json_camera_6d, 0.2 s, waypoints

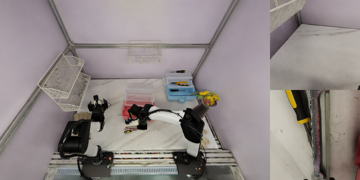R 40 271 827, -10 62 78, 1 -79 62, 24. L -300 91 884, -36 -54 76, 93 -20 30, 92. Camera 877, 1 -63 -78
{"right": {"position": [0.040, 0.271, 0.827], "rotation": [-0.995, -0.070, -0.077, 0.007, -0.785, 0.619], "gripper": 0.024}, "left": {"position": [-0.300, 0.091, 0.884], "rotation": [0.016, -0.815, -0.579, 0.933, -0.196, 0.302], "gripper": 0.092}}

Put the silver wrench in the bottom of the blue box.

{"right": {"position": [0.045, 0.289, 0.848], "rotation": [-0.997, -0.050, -0.060, 0.002, -0.779, 0.627], "gripper": 0.024}, "left": {"position": [-0.300, 0.091, 0.884], "rotation": [0.016, -0.815, -0.579, 0.933, -0.196, 0.302], "gripper": 0.092}}
